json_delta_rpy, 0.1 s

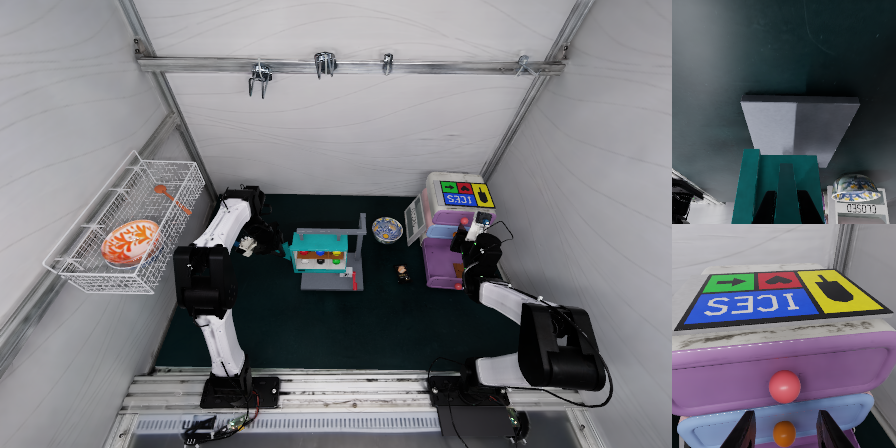R 419 -367 201, 95 -24 -18, -24 -97 0, 39. L 363 224 144, -2 -42 -91, 100 -1 -2, 10. Camera -125 64 865, 64 -2 -76, -1 -100 1

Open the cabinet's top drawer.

{"right": {"position": {"x": 3.9, "y": -0.8, "z": -0.7}, "grip": 0.42}, "left": {"grip": 0.00}}
